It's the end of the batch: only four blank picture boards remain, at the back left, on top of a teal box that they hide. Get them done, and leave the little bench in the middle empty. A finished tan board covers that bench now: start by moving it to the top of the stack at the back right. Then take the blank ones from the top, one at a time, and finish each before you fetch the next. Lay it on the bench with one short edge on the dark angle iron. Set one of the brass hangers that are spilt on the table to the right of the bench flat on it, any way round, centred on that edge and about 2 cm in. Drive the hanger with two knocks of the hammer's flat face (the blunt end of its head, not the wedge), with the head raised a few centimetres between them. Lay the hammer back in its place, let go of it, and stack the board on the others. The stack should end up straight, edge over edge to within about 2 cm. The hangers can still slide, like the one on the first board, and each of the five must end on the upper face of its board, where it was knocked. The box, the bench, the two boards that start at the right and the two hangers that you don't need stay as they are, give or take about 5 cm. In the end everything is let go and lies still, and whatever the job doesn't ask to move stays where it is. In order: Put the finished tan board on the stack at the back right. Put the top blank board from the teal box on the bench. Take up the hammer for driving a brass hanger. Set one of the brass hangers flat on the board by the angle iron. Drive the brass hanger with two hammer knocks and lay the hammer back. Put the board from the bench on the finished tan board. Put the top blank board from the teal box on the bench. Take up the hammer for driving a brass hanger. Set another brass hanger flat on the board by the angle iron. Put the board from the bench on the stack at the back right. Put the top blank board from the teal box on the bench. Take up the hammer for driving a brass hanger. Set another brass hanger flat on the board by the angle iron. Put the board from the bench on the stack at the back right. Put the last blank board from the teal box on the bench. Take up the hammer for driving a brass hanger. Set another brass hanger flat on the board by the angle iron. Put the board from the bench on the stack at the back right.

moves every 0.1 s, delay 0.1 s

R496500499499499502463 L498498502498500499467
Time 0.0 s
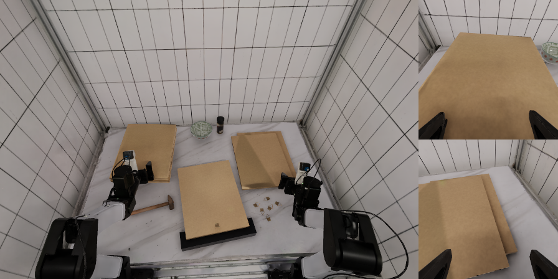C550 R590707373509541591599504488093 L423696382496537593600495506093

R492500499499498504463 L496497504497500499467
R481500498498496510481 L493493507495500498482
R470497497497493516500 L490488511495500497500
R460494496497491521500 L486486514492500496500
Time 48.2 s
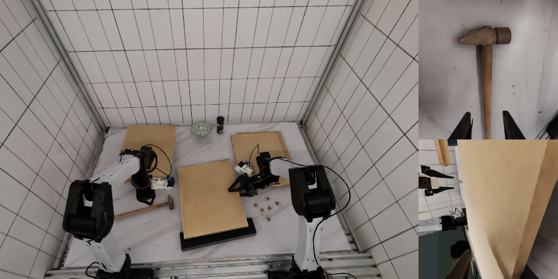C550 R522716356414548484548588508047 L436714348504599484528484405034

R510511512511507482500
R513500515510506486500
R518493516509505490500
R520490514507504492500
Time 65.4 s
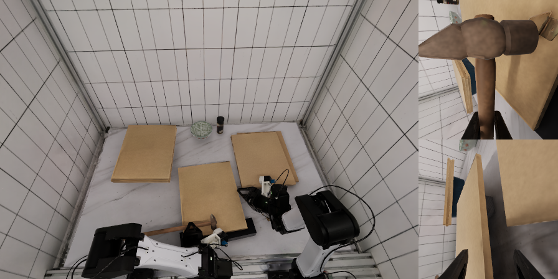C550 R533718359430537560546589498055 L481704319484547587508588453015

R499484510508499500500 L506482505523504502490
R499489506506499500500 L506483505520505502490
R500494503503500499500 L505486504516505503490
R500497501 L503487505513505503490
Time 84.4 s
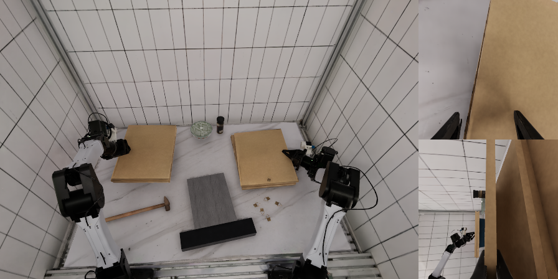C550 R589714410422510562513599499010 L397705406511584553596477517059

R499504500501500498514
R499504500
R500505500500501499495
R500506500500501499486
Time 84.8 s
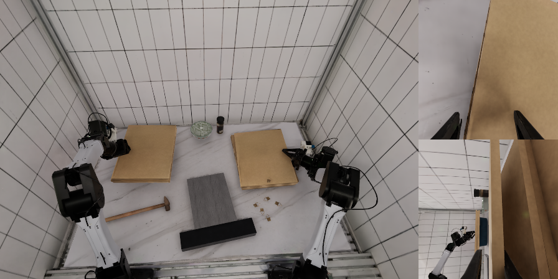C550 R588713410421510561513599501021 L397705406511584553596477517059

R500505500500501499492
R501505500
R501505500
R501505500
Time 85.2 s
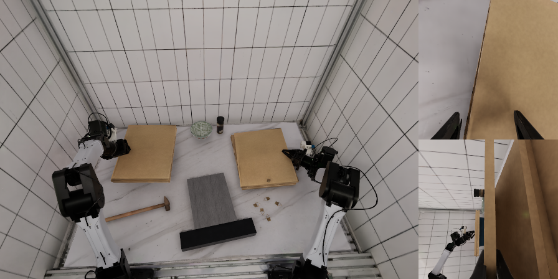C550 R588713410421510561513599501011 L397705406511584553596477517059

R500505501500501496529
R500505502500501492529
R501504504500502485515
R502503506501502479500
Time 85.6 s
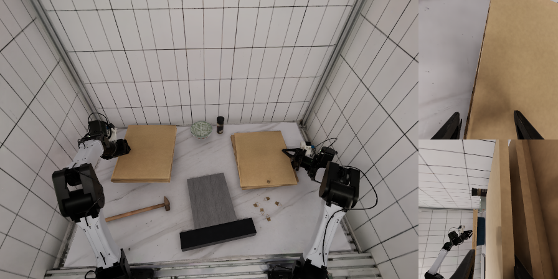C550 R588715410421512560517599502039 L397705406511584553596477517059

R502503507502503474500
R502503508502504470500
R502503508502504468500
R503502508502503467500
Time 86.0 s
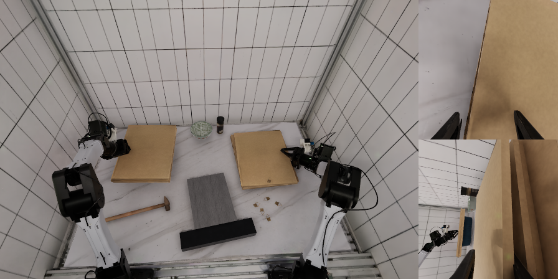C550 R588716411425525561535594504039 L397705406511584553596477517059

R504501507502503468500
R505501507502502468500
R510500505502502474500
R515499505501503479500
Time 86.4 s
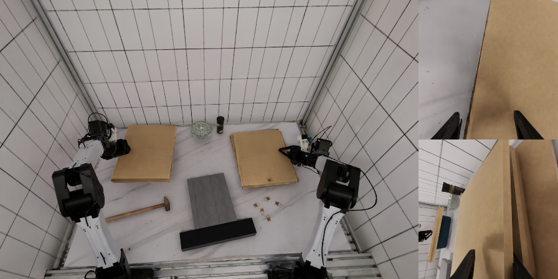C550 R588717413433541562557582508039 L397705406511584553596477517059

R520498503500503486500
R524498502499504489500
R525498502498504492500
R524497501499502495500
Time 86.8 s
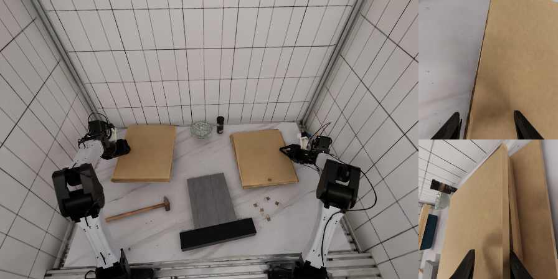C550 R592717415440549563568573508039 L397705406511584553596477517059

R515484495
R507478486496500500500
R486485481492500504484
R470480484493500506484
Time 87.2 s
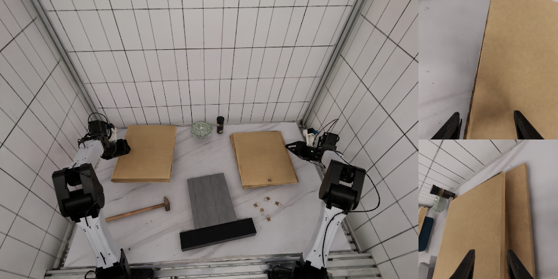C550 R597713415441549564570571510032 L397705406511584553596477517059

R458477488495499507491
R462483491495499507500
R459487494495499508500
R459490494494501508500
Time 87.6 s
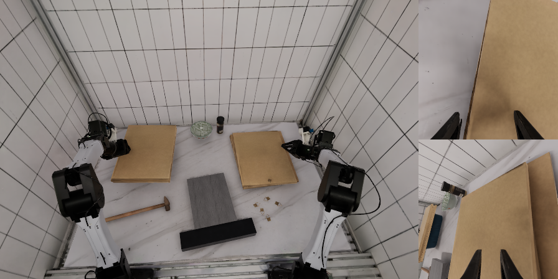C550 R586707414437546562566574512024 L397705406511584553596477517059

R456489493494502509500
R464487495496502507500
R465485497497502507500
R465486497497502507500
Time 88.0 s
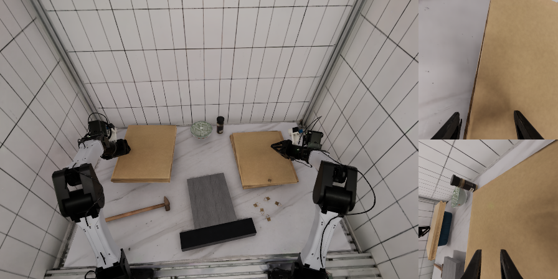C550 R574706412433544559561579511024 L397705406511584552596477517059

R461488496496502507500
R466490496496502506500
R465490497496502506500
R466490498496504506500
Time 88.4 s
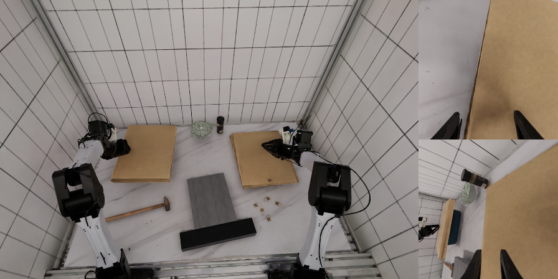C550 R562704412428540557555583511024 L397705406511584552596477517059

R462491497496504507500
R468492498496504505500
R467492499497504505500
R468492500497504506500
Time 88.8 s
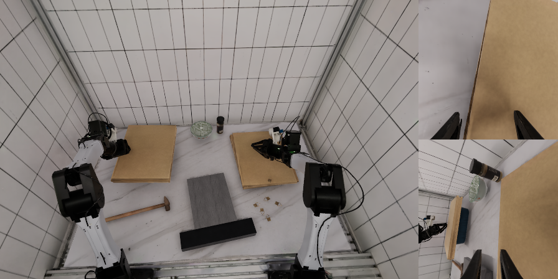C550 R550703411425537555550586511024 L397705406511584553596477517059

R463493499497504506500
R469494499497504505500
R468495499497504505500
R468498500496505506500
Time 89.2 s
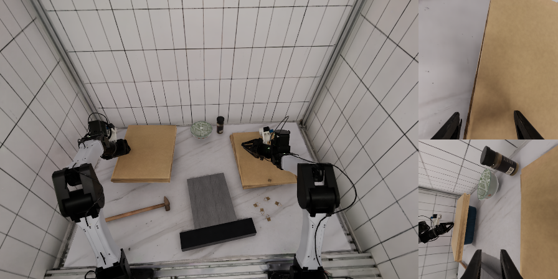C550 R536701410421532553544589511024 L397705406511584553596477517059

R464501500495505507500
R470503500495505506500
R469508500494505506500
R469513501493505506500
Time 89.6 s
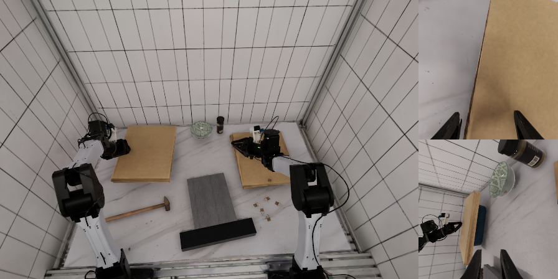C550 R524697410419526552538591513024 L397705406511584553596477517059

R464518501492505506500
R470520501492504505500
R469518502493504505500
R468514505494505506500
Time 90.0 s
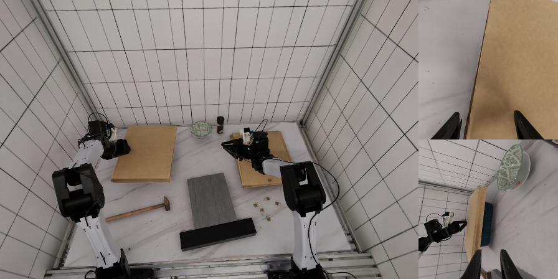C550 R513699408416524549533594511024 L397705406511584553596477517059

R463511507495505507500
R469508506496505506500
R468508505496505506500
R468507507496505506500
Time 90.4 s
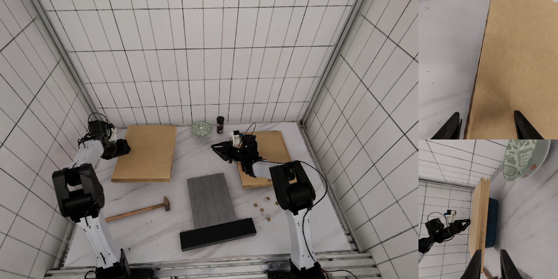C550 R502701407414521547528596509024 L397705406511584553596477517059

R463508509496505507500
R470510507495505506500
R468511505495505506500
R468511506495505506500
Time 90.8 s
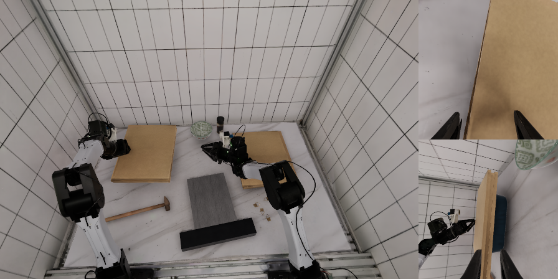C550 R490702407412516546522597508024 L397705406511584553596477517059

R463510508495505507500
R470511506495505506500
R469512504495505506500
R468513506495505506500
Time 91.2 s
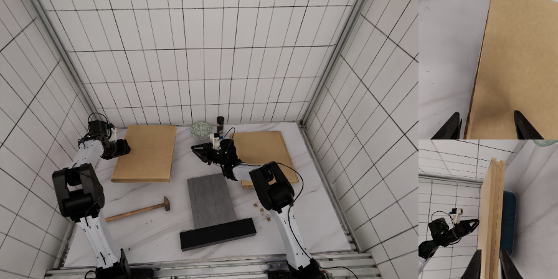C550 R478703407411512544516598507024 L397705406511584553596477517059

R466512508495505506500
R474512506495505505500
R480512504494505504500
R484512506495505504500
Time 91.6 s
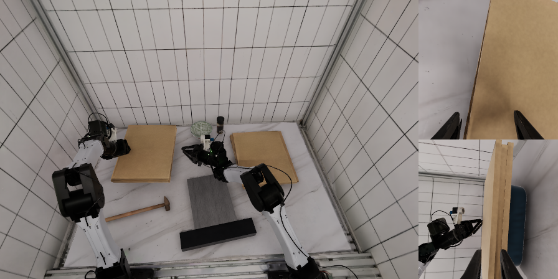C550 R467704406410507543511599506024 L397705406511584553596477517059

R490510509495506503500
R490511510496506502500
R490512510495506500500
R492512510495505500500
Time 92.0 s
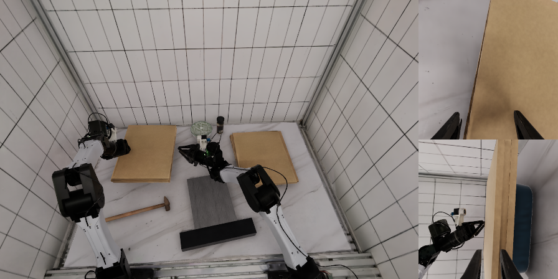C550 R463704407410504543508600506024 L397705406511584553596477517059

R492515509494505499500
R493519508493505498500
R493521509493505498500
R493522508493505498500
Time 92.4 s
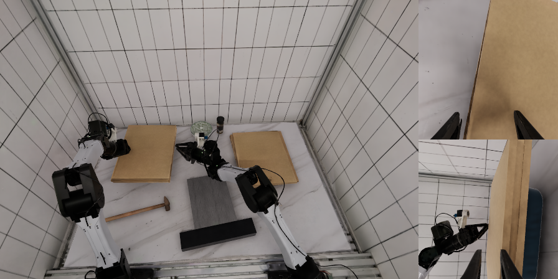C550 R460701409410502544506599508024 L397705406511584553596477517059

R493521508493505498500
R493521508493505498500
R495520507493505498500
R498520505493505498500
